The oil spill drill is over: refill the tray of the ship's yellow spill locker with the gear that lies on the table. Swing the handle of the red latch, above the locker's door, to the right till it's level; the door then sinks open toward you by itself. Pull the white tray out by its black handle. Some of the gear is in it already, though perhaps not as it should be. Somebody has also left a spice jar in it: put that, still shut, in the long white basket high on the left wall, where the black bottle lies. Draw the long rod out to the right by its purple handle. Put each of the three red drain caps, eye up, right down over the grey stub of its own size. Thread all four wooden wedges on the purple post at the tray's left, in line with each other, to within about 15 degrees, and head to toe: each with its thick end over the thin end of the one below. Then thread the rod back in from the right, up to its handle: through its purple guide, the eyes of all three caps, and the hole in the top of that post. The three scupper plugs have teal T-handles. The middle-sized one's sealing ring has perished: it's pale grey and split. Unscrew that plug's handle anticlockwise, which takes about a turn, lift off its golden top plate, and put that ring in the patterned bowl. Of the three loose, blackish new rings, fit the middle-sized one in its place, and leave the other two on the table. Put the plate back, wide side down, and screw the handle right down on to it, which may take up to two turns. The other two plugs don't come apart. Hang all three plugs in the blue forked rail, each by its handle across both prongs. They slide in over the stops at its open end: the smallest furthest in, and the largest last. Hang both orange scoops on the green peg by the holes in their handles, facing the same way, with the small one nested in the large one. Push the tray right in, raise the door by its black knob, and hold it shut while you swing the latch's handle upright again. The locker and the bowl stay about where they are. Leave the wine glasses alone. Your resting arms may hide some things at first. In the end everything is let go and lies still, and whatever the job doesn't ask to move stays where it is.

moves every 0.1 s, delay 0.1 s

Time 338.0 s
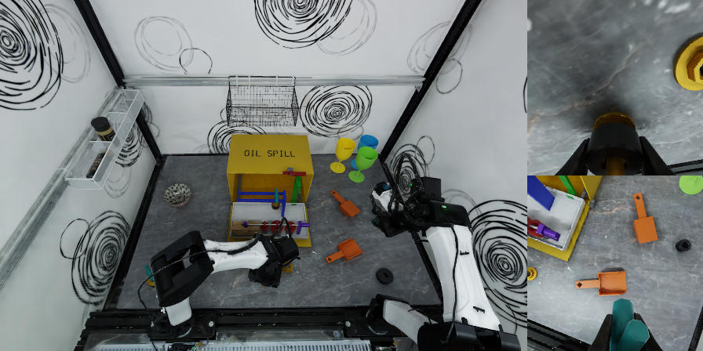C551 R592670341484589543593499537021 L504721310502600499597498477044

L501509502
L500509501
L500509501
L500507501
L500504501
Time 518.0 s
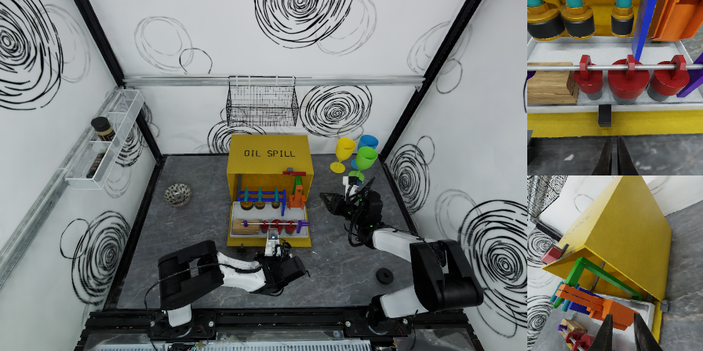C551 R558686378442530576570565528019 L511710338504554584600497498004

R490477496491516519491 L495523514497500502500
R490474496491517521494 L494523518497500505500
R491475497491517522495 L497517522498501505500
R492476498491518523500 L499512525499502505500
R493476498491518524496 L501509530499503504500
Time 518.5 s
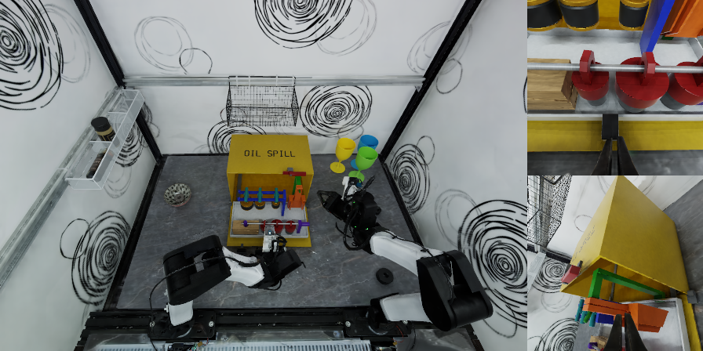C551 R552680376448528581557582508003 L509715344503556583600495499004

R493473499493518524500 L502508537499503504500
R494470499494517525500 L502508543498502504500
R494468500495517526500 L501509546498502504500
R493465500497517526500 L501509547498502505500
R492462501498516527500 L500509547498502505500
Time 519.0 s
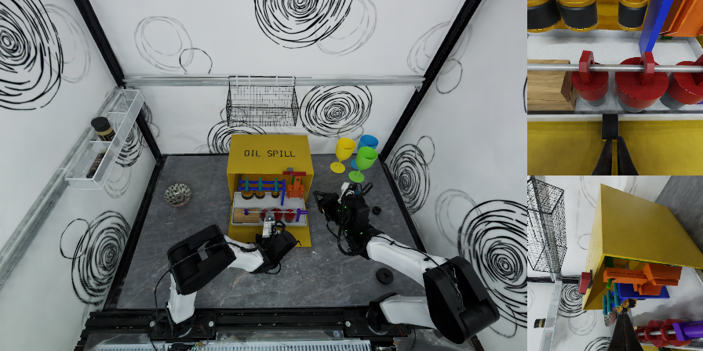C551 R548677374456527586534593488000 L509715358504556583600496499004

R491462501500513523500 L500510547498502505500
R491463500501510520500 L499510547498501504500
R494468500503507514500 L499510545498501504500
R497473500503505509500 L498510543498501503500
R500476501504503506500 L498510539498501503500
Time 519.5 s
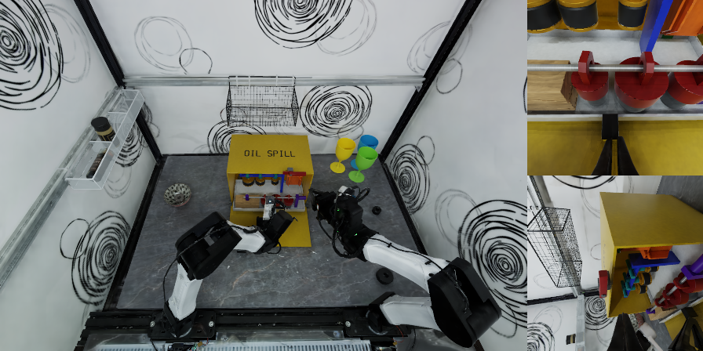C551 R544672373461523589512597480000 L509715375503556583600497499004

R500476501505502504500 L498511536498501503500
R499476501505501503500 L498511532498500503500
R499476501505501503500 L498510530498500503500
R498479500505501503500 L498511527498500503500
R498488500503501502500 L498510526498501503500
